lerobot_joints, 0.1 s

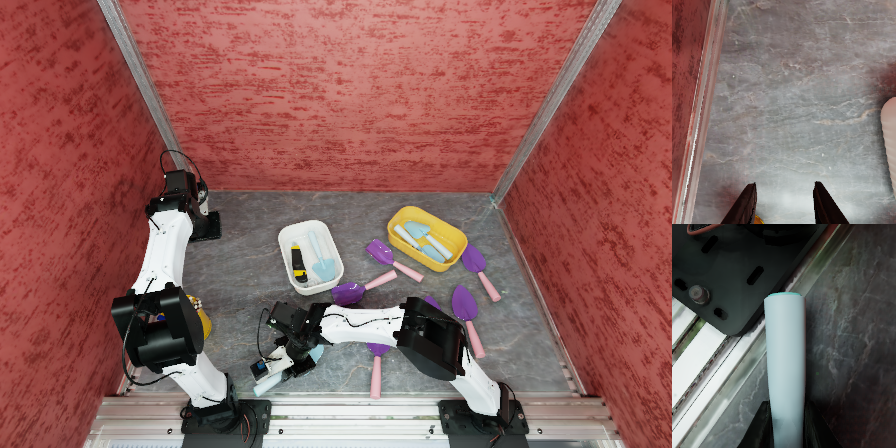R joints 70 128 93 -35 -28 -51, 94 182 15, -33 42 -85, 81 59 -2, 20. L joints 14 97 92 -57 2 2, 402 393 196, 44 8 -89, 18 -98 0, 36. Camera -125 62 887, 63 -1 -78, 0 -100 2
{"right_j1.pos": 70.0, "right_j2.pos": 128.4, "right_j3.pos": 93.0, "right_j4.pos": -35.4, "right_j5.pos": -27.6, "right_j6.pos": -50.5, "right_grip.pos": 22, "left_j1.pos": 13.8, "left_j2.pos": 97.1, "left_j3.pos": 91.5, "left_j4.pos": -57.4, "left_j5.pos": 1.6, "left_j6.pos": 2.4, "left_grip.pos": 40}

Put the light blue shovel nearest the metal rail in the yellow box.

{"right_j1.pos": 69.9, "right_j2.pos": 127.4, "right_j3.pos": 93.6, "right_j4.pos": -36.9, "right_j5.pos": -27.6, "right_j6.pos": -50.6, "right_grip.pos": 0, "left_j1.pos": 13.8, "left_j2.pos": 97.1, "left_j3.pos": 91.5, "left_j4.pos": -57.4, "left_j5.pos": 1.6, "left_j6.pos": 2.4, "left_grip.pos": 41}
